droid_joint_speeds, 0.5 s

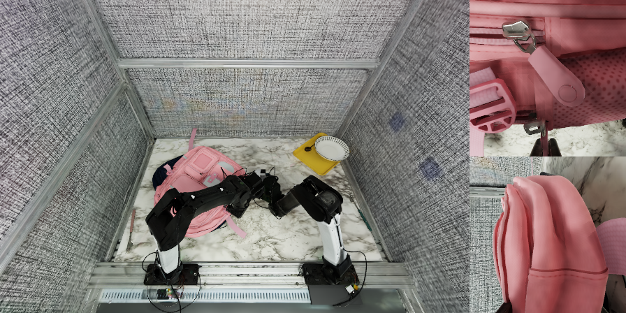R joints 36 124 48 63 -17 83, 386 36 66, 58 78 -22, -8 -21 -97, 54. L joints -50 103 74 -53 -6 -105, 239 42 77, 16 -4 -99, 81 -57 15, 5. Camera -127 65 886, 64 0 -77, 0 -100 0

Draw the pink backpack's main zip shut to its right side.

[0.00, 0.00, 0.01, 0.00, 0.00, 0.00, 0.84, 0.00, 0.00, -0.01, 0.00, 0.00, 0.00, 1.00]
